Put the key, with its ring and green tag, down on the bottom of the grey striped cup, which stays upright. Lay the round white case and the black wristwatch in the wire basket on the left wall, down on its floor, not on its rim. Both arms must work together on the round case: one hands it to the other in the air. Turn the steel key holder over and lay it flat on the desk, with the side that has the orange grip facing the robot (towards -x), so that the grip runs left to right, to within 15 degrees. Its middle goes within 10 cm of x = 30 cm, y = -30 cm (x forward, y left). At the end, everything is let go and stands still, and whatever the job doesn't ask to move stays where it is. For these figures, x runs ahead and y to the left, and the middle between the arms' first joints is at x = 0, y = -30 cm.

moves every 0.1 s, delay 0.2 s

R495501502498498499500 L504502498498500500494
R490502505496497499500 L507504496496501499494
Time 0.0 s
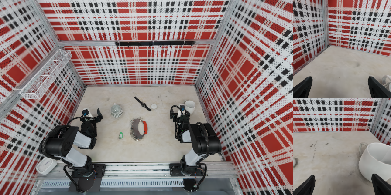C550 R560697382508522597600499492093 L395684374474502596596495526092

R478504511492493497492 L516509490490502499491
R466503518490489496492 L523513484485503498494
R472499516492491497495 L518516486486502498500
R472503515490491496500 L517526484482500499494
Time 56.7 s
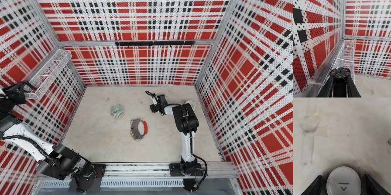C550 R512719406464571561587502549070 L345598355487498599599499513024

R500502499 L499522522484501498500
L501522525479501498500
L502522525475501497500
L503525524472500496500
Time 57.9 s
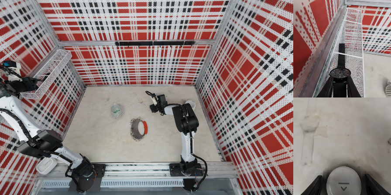C550 R512719406464571561587502549070 L342610376488546588599499514024

R500502499 L503509512495501499500
L502508512496501499500
L502509511496501499500
L502508511496501499500
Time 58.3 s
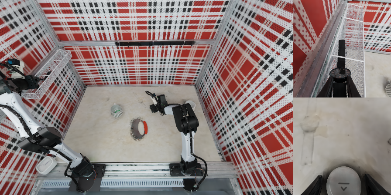C550 R512719406464571561587502549070 L342611380488550586599500514024

L501507511497501499500
L502507508497501499500
L502507505
L502505504
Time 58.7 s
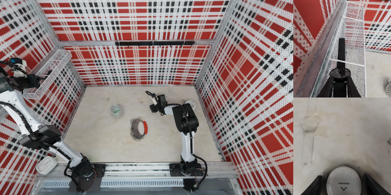C550 R512719406464571561587502549070 L342613382488552585599500514024

L502504503
L502503503
L502503504
L501503503
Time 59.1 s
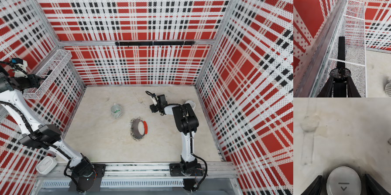C550 R512719406464571561587502549070 L342613382488553584599499514024

L501502503
L501501502
L501500501
hold
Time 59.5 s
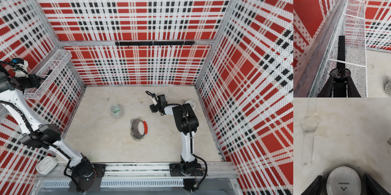C550 R512719406464571561587502549070 L342614383488553584599499514024

hold
hold
hold
hold
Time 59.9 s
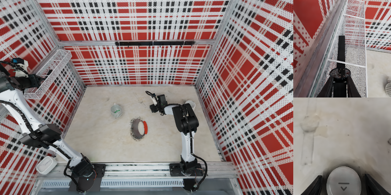C550 R512719406464571561587502549070 L342614383488553584599499514024

R500501499500500500494 L501500500500500500514
R500501499500500500494 L501500500500500499512
R501501499499500500489 L501500500500500499508
R502502499499501500489
R503501500499501500489
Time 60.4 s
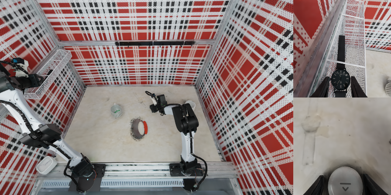C550 R512719406463571561587502550061 L343613383489553584599499514036

R503501500500501499489
R503501500500501499489
R503501500500501499489
R503501500500501499494
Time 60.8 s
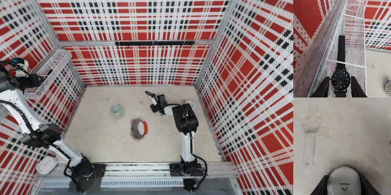C550 R511719406463570561587502550050 L343614383489553584599499514036

R503501500500501499494
R503501500500501499494
R503501500500501499504
R503501500
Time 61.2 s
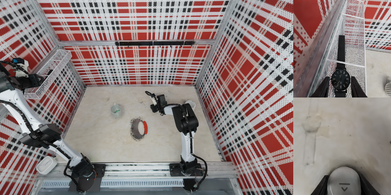C550 R511719406463570561587502550050 L343614383489553584599499514036

R503501500
R503501500
R503501500
R503501500
R503501500
R503497500 L501497498501501500500
R503493500 L502494496502501501500
R502483499500500500500 L506484489505501501500
R501473498 L510476483508501502500
R497466495503497501500 L516467473511501503500
R492459494507495502500 L523457467514502505500
R489456497511494503500 L525456469515503506500
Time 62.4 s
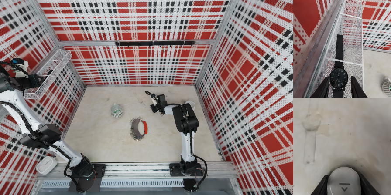C550 R512719404465574557587503550050 L344613380491552585599496513036

R482449498516492505500 L530463472513505504500
R478443499520490507500 L534475476509507502500
R477440503522490509500 L531485480506507500500
R474434507525489510500 L535496485502509499500
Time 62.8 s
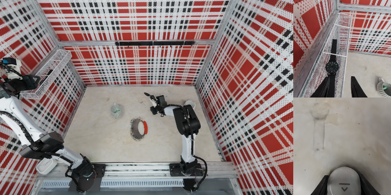C550 R510719397463576553584503554050 L354602371493541591600498509036

R473430510527488511500 L540505489498511497500
R473430509527488511500 L541511492495512497500
R473430508527488512500 L545517494493514496500
R473430507527488512500 L546522494491515496500
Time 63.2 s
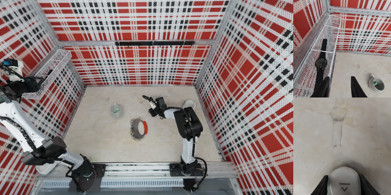C550 R505715393456571555578501562050 L363601368502541591600494500036

R473429505527488512500 L548524494490515495500
R472428504528488512500 L548524493490515495500
R472427503528488512500 L548524493490515495500
R473428502528488512500 L547524492490515496500
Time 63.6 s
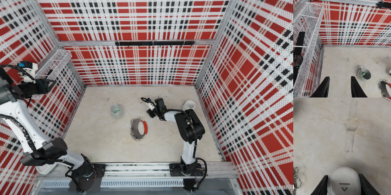C550 R500710389448564556572498569050 L377608368518549585598487486036

R474428502527488513500 L547523492491515496500
R474427501527488513500 L546523491491515496500
R474427500527488513500 L546522491491515495500
R474426498528487513500 L545521491491515495500
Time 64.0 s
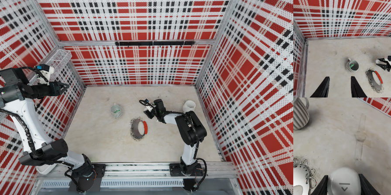C550 R494704386439556557565494576050 L391617369534556575594479473036

R474427497528487513500 L545521491491515495500
R475427496527488513500 L544522491491514495500
R476426495527488513500 L544522492491514495500
R476426494527488513500 L544521492491514494500
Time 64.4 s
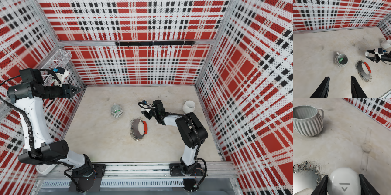C550 R488699383431548555557488581050 L405624369548561563587470462036

R477426493527488513500 L543520492491513494500
R477427492527488513500 L543521493490513493500
R478427490527487514500 L542522495489513493500
R478427490527487514500 L541523497490513493500
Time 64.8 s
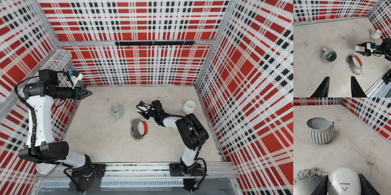C550 R482693380424540552549482585050 L419631367560564548579462452036

R479426489527488514500 L541524498489513493500
R479426488527488514500 L542525498489513492500
R479425486527488514500 L542522498490514492500
R480425485527487514500 L541523498491513493500
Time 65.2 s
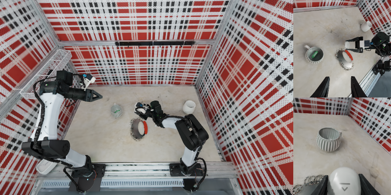C550 R476688376418532547541476588050 L433638367569565531569452446036

R481425485526488514500 L538521499492511493500
R483426487526489514500 L533518498493509494500
R487429491524491514500 L523512499495506495500
R488429492524492514500 L519510499497504496500
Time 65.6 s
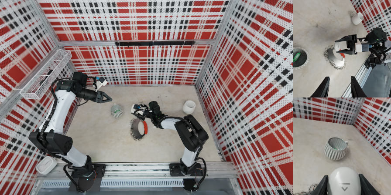C550 R470683371412525540531469590050 L446646366576563515559442443036

R489429493523492514500 L517510499498503497500
R489429493523492514500 L516510498498503497500
R490429494522493514500 L514508499499503498500
R491431495521494514500 L511508499499502498500
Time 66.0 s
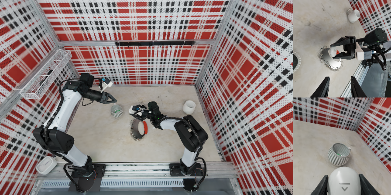C550 R467680369409521536527465590050 L451649367578562512556440443036

R492434495520495514500 L510508499498502498500
R493435495520495514500 L509509499
R494435496520495513500 L509508499
R494436496520495513500 L510509498
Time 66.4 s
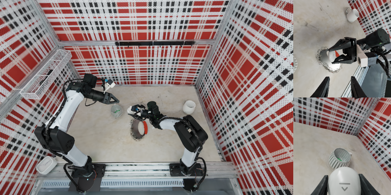C550 R465678368407518533525462589050 L453650367578561511555440442036

R495438497519496513500 L508507498
R496440497518497513500 L505505498
R497442498517497512500 L502503498
R498444499516498512500 L502504497
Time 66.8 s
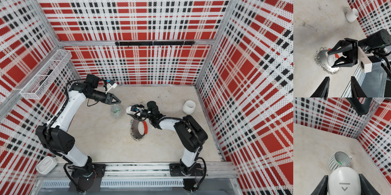C550 R464676367406516532523460589050 L455651368579561510554439443036

R499444499516498512500 L501504497
R499444500516498512500 L501504497
R499448499515498511500 L501503497
R500457499512499509500 L501501497
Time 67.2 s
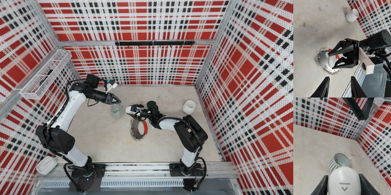C550 R463672367406513531523458588050 L455652368579561510554439443036

R501474499508500506500 L501500498
R501490500504500503500 L501499498
L501498499
R501504502 L501498499
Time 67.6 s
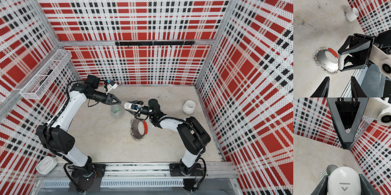C550 R463660367405501530526450583050 L456653367579560509554438444036

R501505502 L500498499
R500506501
R500506501
R500506501
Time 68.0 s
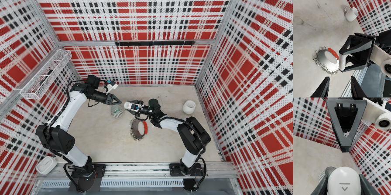C550 R463660367405500530526449582050 L456653367579560509554438443036

R500506501
R500506501
R500506501
R500506501
R499506500
R500505500
R500503500
R501503500
R500503500
R500502500
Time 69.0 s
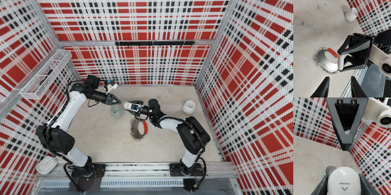C550 R463661367405501530526450583050 L456652367579560509554438443036

R500502500 L502503502
L504506504
L508512507501499501500
L512516508
L511516509
L509513510
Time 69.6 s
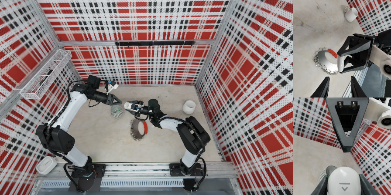C550 R463661367405501530525450583050 L458655367580560508553438442036

L507511511500497502500
L507512510500497502500
L507512509499497502500
L505514509499497503500
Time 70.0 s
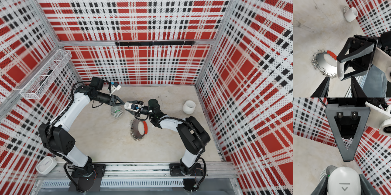C550 R463661367405501530525450583050 L461656368580559509552439440036

L505513509499497503500
L505514509498497503500
L504514508498497503500
L502513507498497502500
